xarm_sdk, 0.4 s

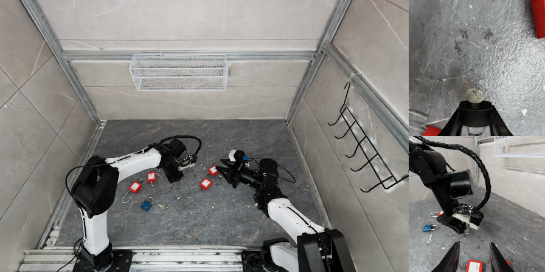R 294 -130 219, 52 85 -11, 85 -53 -4, 32. L 335 66 51, 14 -12 -98, -86 -50 -7, 32. Camera -120 -65 880, 65 0 -76, 0 -100 0
right.set_servo_cartesian([293.9, -129.7, 219.0, -161.3, -83.0, 39.6])
right.set_gripper_position(287)
left.set_servo_cartesian([335.2, 65.8, 51.1, -176.2, -10.0, -60.3])
left.set_gripper_position(285)

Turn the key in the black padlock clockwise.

right.set_servo_cartesian([293.9, -129.7, 218.9, -161.2, -83.0, 39.5])
right.set_gripper_position(295)
left.set_servo_cartesian([312.3, 82.9, 22.3, -178.8, -3.2, -59.7])
left.set_gripper_position(0)
